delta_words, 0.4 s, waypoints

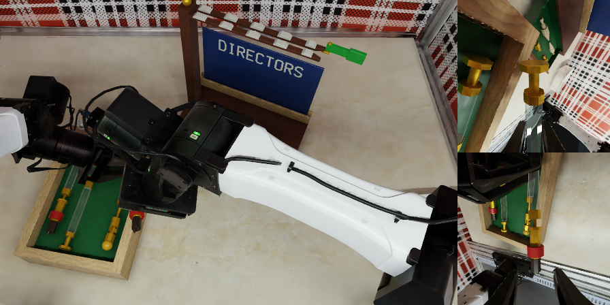R -113 559 208, -40 91 2, 91 40 -4, 36. L -154 640 314, 83 56 1, 52 -78 34, 14. Camera 755, 2 88 47, 100 -3 0

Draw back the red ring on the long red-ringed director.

R right 0 tipaway 0 open 1 L right 4 up 15 away 1 tipaway 1 tipright 2 close 14
